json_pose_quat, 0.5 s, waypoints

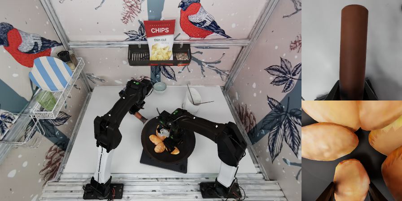R 192 -67 91, -27 4 -96, 68 -70 -22, 49. L 391 162 182, 20 29 -94, 80 -60 -2, 31. Camera -119 51 884, 64 0 -77, -1 -100 -1
{"right": {"position": [0.192, -0.067, 0.091], "rotation": [0.073, -0.914, -0.380, 0.119], "gripper": 0.049}, "left": {"position": [0.391, 0.162, 0.182], "rotation": [0.086, -0.881, -0.439, -0.154], "gripper": 0.031}}

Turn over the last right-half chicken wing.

{"right": {"position": [0.197, -0.056, 0.102], "rotation": [0.127, -0.874, -0.457, 0.103], "gripper": 0.045}, "left": {"gripper": 0.025}}
